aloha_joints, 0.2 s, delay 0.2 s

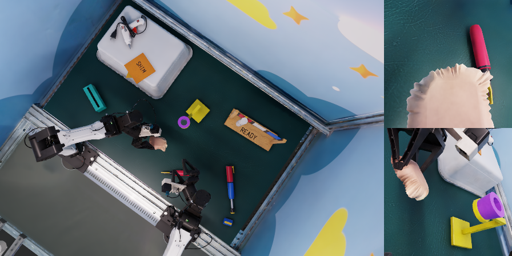R joints 9 46 29 -15 -48 -74, 225 -145 204, 46 81 -35, 70 -9 71, 88. L joints -33 88 45 -7 41 3, 240 16 108, 5 -80 -59, -80 -39 46, 57. Camera 313 -144 1471, 6 4 -100, 58 -81 0
[-0.580, 1.543, 0.790, -0.121, 0.707, 0.051, 0.62, 0.157, 0.795, 0.508, -0.262, -0.831, -1.295, 0.96]

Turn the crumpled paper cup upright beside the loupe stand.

[-0.641, 1.460, 0.519, 0.722, 0.750, -1.108, 0.56, 0.181, 0.959, 0.394, 0.299, -1.102, -1.753, 0.96]
